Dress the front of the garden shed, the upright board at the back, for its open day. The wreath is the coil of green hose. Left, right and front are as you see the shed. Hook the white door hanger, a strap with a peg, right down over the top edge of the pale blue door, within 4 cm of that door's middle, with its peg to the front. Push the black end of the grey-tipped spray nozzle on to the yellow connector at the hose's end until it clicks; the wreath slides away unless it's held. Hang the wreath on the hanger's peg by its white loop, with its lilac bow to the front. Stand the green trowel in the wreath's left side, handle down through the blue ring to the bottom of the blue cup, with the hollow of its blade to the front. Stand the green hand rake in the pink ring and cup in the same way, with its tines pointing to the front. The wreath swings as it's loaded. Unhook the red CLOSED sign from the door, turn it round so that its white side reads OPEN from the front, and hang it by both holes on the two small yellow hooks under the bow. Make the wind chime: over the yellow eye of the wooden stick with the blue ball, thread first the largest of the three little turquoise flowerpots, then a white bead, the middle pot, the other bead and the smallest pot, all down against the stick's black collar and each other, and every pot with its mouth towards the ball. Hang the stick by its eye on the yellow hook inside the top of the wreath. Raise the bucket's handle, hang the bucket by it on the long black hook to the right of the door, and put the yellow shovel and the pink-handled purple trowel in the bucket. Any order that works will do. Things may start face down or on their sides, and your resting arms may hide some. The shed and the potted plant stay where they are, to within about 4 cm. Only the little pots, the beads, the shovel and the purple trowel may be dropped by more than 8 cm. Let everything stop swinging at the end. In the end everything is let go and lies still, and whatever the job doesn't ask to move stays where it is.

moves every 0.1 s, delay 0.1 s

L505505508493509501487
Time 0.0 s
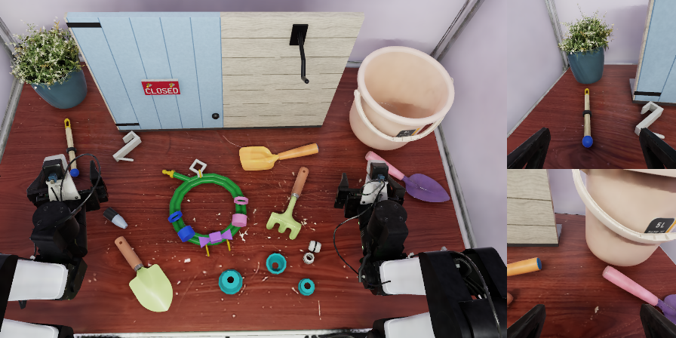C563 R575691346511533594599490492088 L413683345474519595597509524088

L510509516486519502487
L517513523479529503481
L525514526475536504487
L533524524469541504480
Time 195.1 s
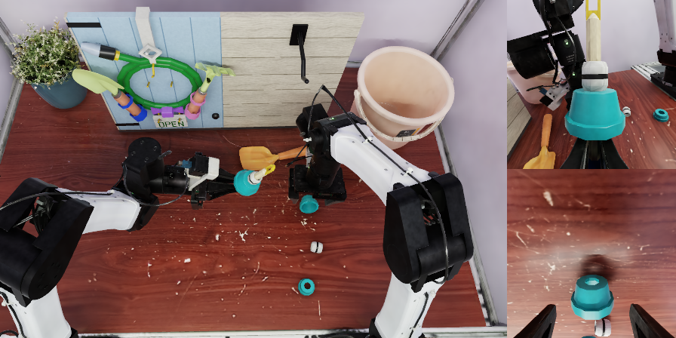C563 R544702334499599486600500495068 L505672332600504496495514401011

R499520495497499498500
R499519495497499498500
R500518494497499498500
R501517494496499498500
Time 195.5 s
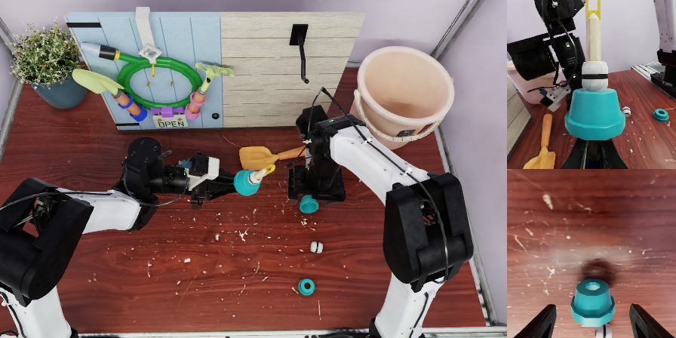C563 R544703334499599487600500495068 L505672332600504496495514401011

R501516494496499498500
R500516494496499498481
R500515494496499498481
R501514495496499498490
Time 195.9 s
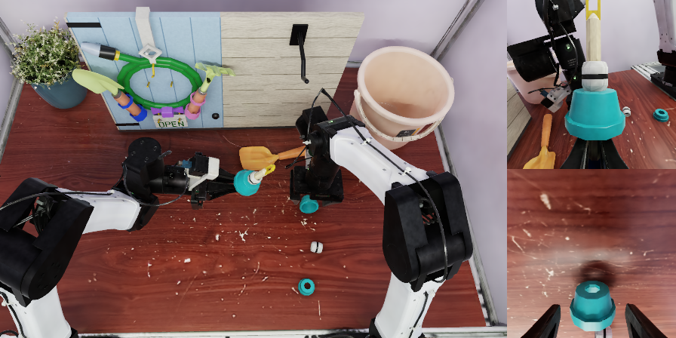C563 R544705334499599485600500495050 L505672332600504496495514401011

R500509496
R499504498
hold
R499499500500500500460
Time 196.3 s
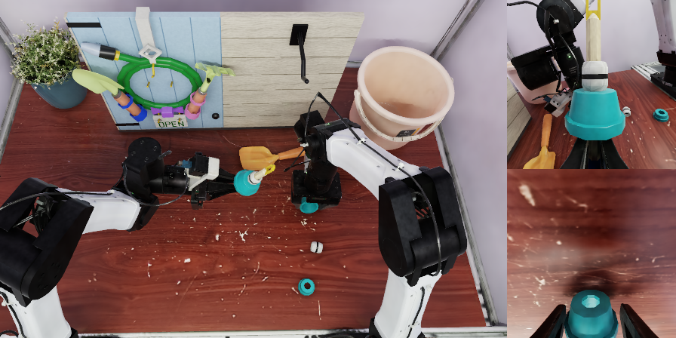C563 R544707333500599483600499495050 L505672332600504496495514401011

R500499500500500500460
R500499500500500500460
R500499500500500500460
R500499500500500500460
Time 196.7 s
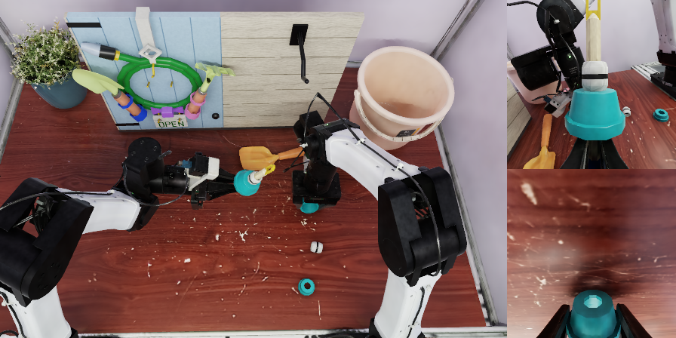C563 R544708333500599483600499495042 L505672332600504496495514401011

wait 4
R500483500 L486487514489500498490
R501466500 L473474527477500496490
R498448499507498502490 L464454540472496493490
R496435498514496504490 L460440548471493491490
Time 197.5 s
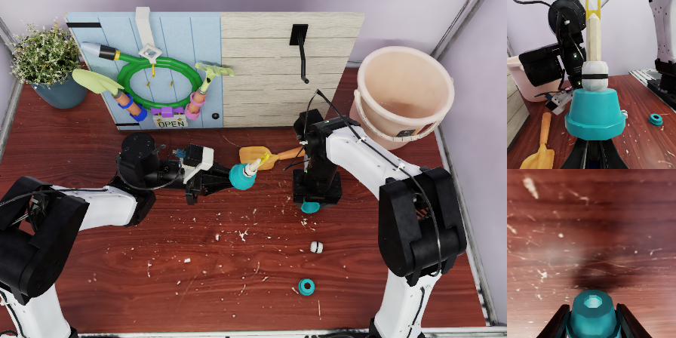C563 R544704333500598482600499495042 L501667336600501496496503400011

R491429495526493507490 L471437539477491490490
R488430495534490510490 L481433531484490488490
R485434499539489512490 L493439521492490488490
R481433511543489514490 L499445518498489488490
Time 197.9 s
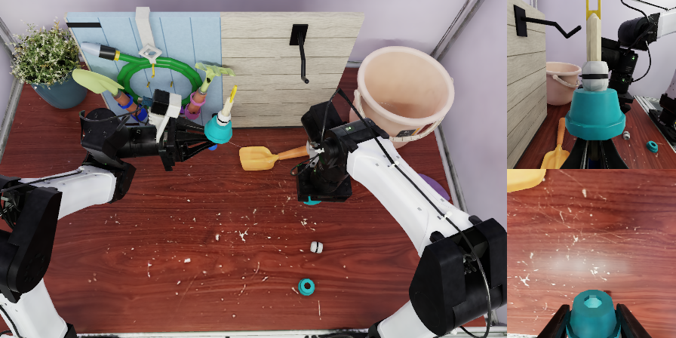C563 R541682328492599509600508506042 L492648348599490507505483402011

R475426522546489517490 L501464514499492491490
R472420525548490519490 L500478511499494494490
R469412526548490521490 L500487507499496496490
R468406526548491523490 L501491505499497497490
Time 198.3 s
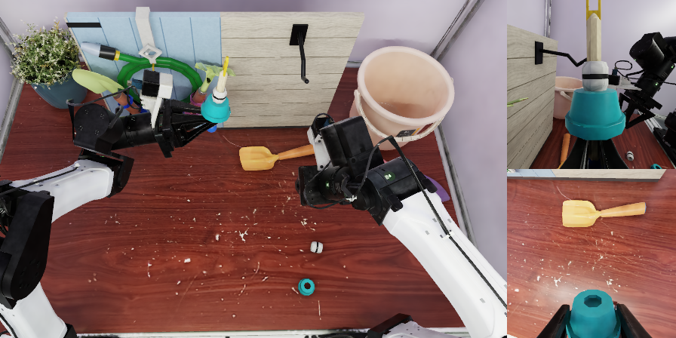C563 R535662330473584546596518522042 L491641351598485512509481402011

R466400526546491525490 L501492505500497498490
R465397524544490526490 L501492504501497498490
R463394522542489527490 L500493504501497499490
R462391519541488529490 L500494503
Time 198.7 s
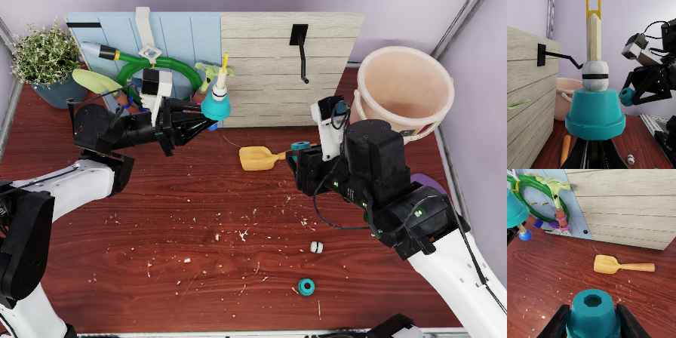C563 R526639336454555569589526538042 L492640352598484514511481402011

R460388521541486530490 L500496501
R459383522541484532490 L500498500
R455393529538482532490
R453403532536480531490
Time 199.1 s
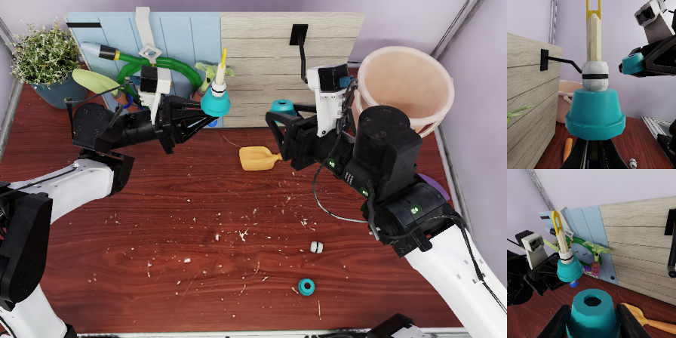C563 R513617345435521573575532558042 L491639352597483515512481403011

R460425528530481527490
R468438522526482523490
R480449515523485519490
R486453512522486517490
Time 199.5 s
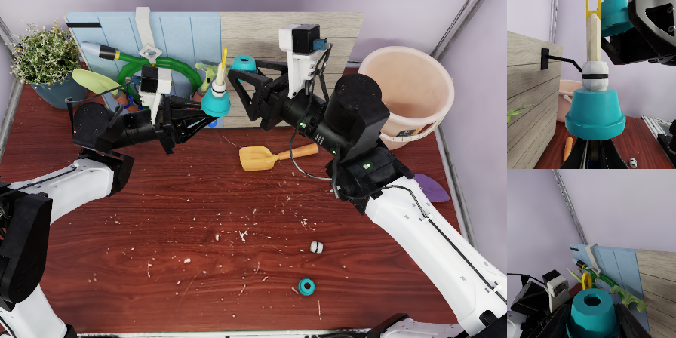C563 R499612356422499562558534574042 L491639353597483516513481403011

R489462511519487515490
R487469510517487513490 L502502495500503501490
R491470503515490511490 L504502492501505501490
R495469495513493509490 L503502493501505501490
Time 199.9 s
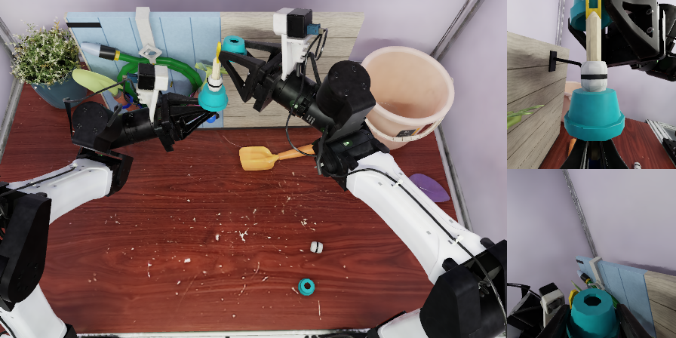C563 R496611364417488555549533581042 L490639355596482520516480403011

R499468490511495507490 L503502493501504501490
R500469490510496506490 L504502493501504501490
R500471491510497506490 L504504493500504501490
R500471492509497506490 L503504494500504501490
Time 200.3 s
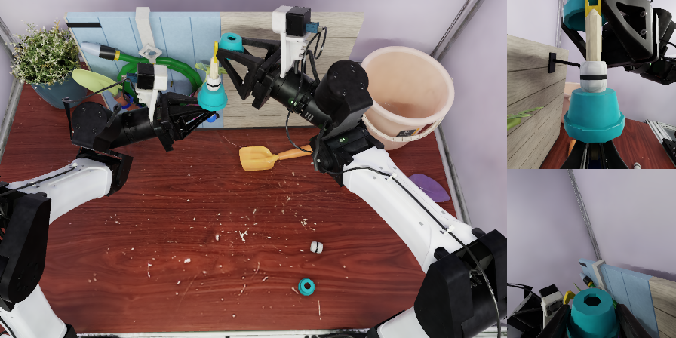C563 R496611363417486553547532582042 L490638354596482519516481403011

R500472493509498505490 L503505495500504501490
R500478494508498504490 L501504501
R501482496506500504490 L501507503497500501490
R502486497505501503490 L501509503495500501490
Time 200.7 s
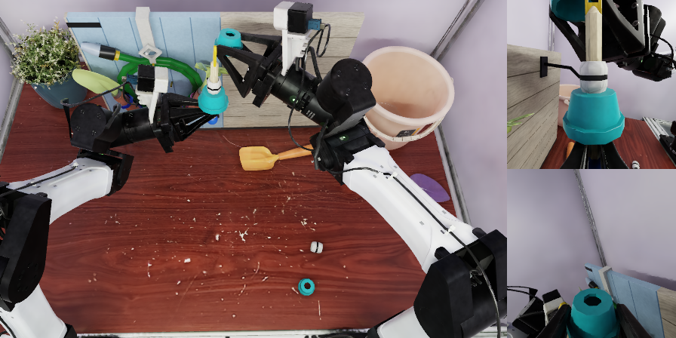C563 R496606362415481550543530585042 L491636352597481515512486402011

R502489498504501502490 L501510503495500501490
R502490498503501502490 L501510503495500501490
R501492499 L501510503495500501490
R500497499 L500508505495498501490
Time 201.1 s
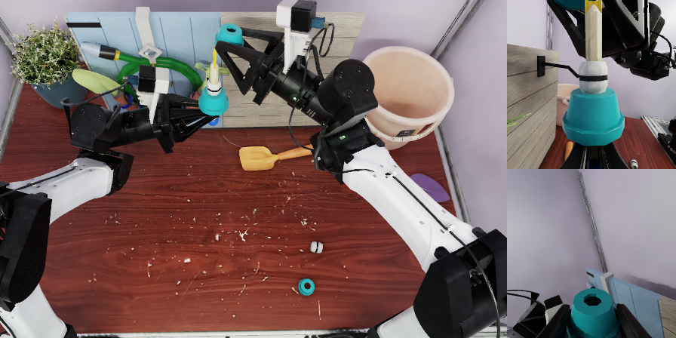C563 R496601361416475548542526587042 L493638350598484510507484402011

R500510502496501498490 L495503510498494499490
R501517505494501497490 L492497513500492498490
R501517506494501497490 L492494511502493497490
R501516505494501497490 L494493509503494497490
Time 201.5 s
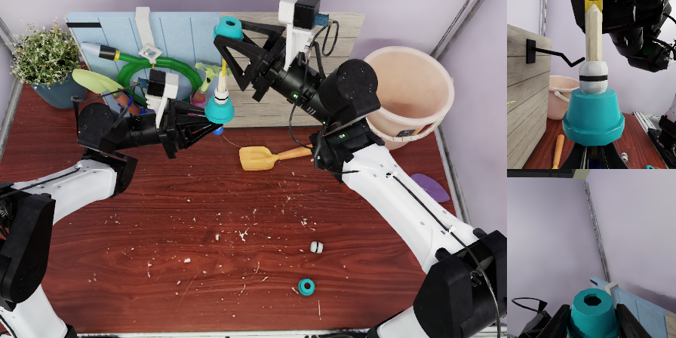C563 R495600360416474547542525587042 L494640350598485510507479402011

R501515505495501497490 L495494507503495498490
R502511504496501498490 L496495505503497498490
R502505502 L497497502
L499498500
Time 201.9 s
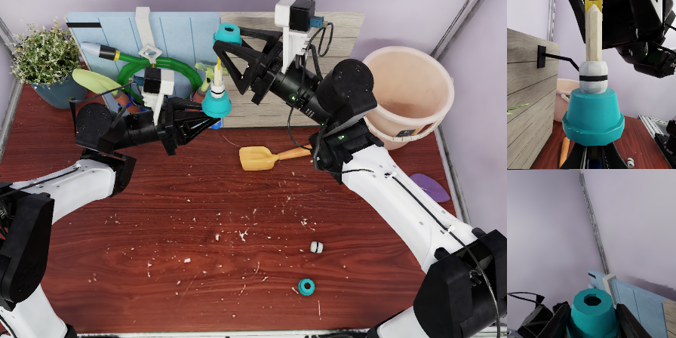C563 R495604361416478549542529586042 L492639352597483514511481403011

R501498499
R501497499
R500497499
R501497499
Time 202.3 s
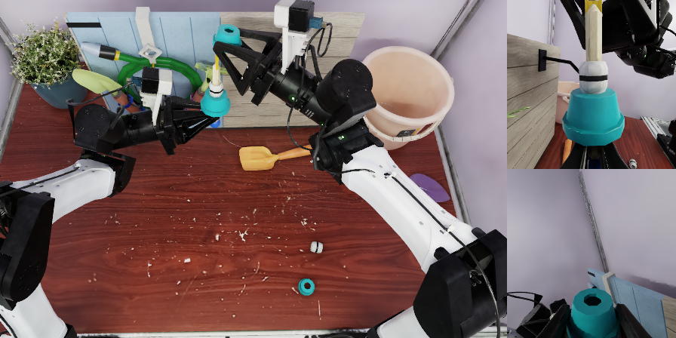C563 R495604361416479549543529586042 L492639352597482514511482402011

R501497499
R500497499
R500497498
R501497499
R500497499
R497493497502500499490
R495488496503499498490
R492488495504499496490
R491488495505499495490
R489490493505499494490
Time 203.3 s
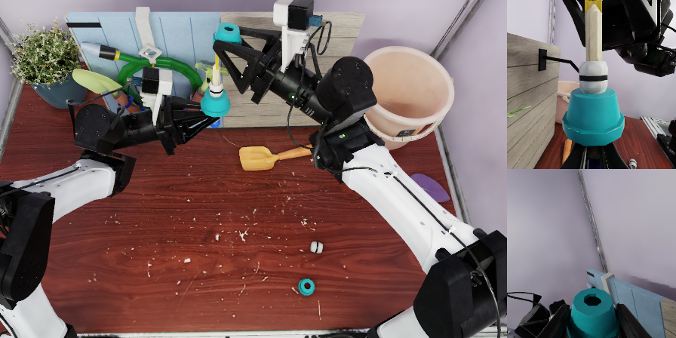C563 R495603361415480549544526586042 L492639352597482514511482402011

R489494493505499494490
R491497494504499496490
R494498495503499497490
R496497496503499498490
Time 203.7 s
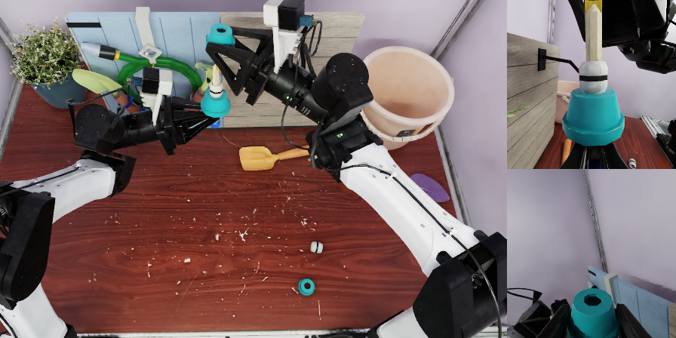C563 R492603360414482548544522587042 L492639352597483514511482402011

R496497496
R496496496
R496497496
R497497496
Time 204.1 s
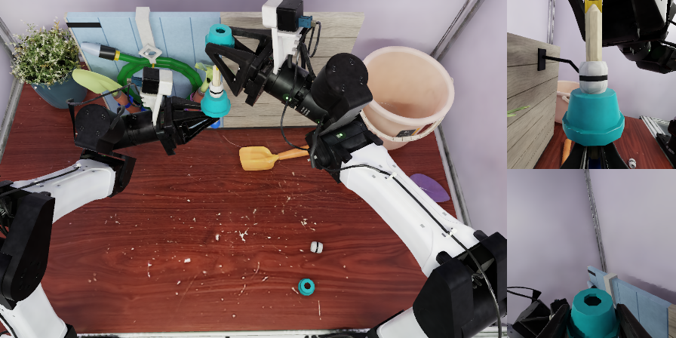C563 R492603360414482548544520587042 L492639352597483514511482402011

R497497496
R497496497
R498496498
R499496499
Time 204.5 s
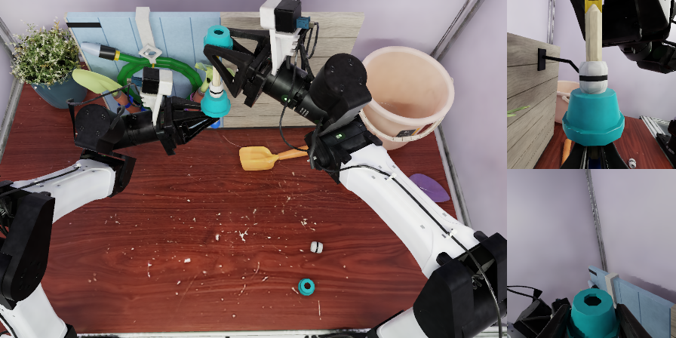C563 R491603359414482547544520588042 L492639352597483514511482402011

R500496499
R500497499
hold
hold
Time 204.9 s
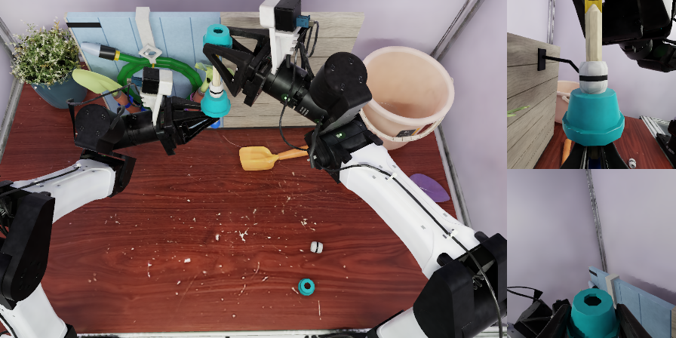C563 R491602359414482547544519588042 L492639352597483514511482402011

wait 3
R500504499
R499508498499500499490
R499509498
R499512498
R499517499
R499521500497500498490
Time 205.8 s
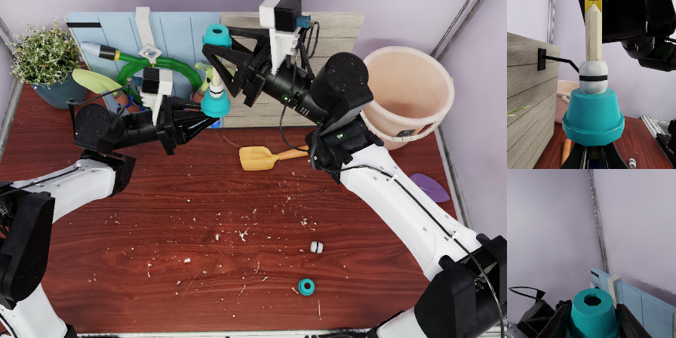C563 R491602358413482547543519588042 L492639352597483514511482402011

R499520501
R499517500
R499514500
R500511500
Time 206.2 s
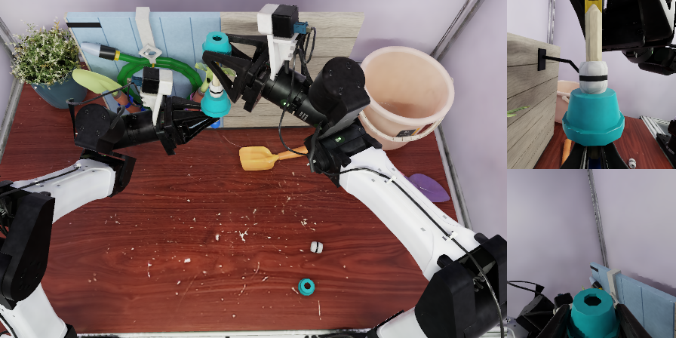C563 R491606358413484547544520588042 L492639352597483514511482402011

R500508500
R500508500
R500508500
R500508500
R500507500
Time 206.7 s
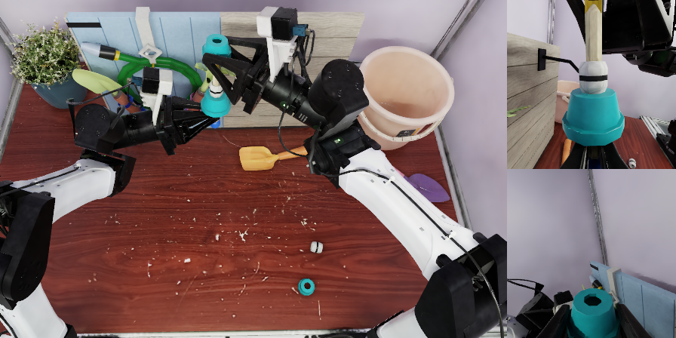C563 R491607358413484547544520588042 L492639352597483514511482402011

R500503500
hold
hold
hold
